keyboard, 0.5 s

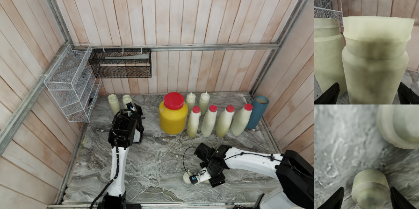R 233 888 293, 1 100 0, -36 0 93, 73. L -210 850 718, -43 0 90, 90 -4 43, 90. Camera 911, -2 75 66, 100 3 0

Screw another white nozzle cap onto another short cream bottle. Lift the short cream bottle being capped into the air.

L> f1
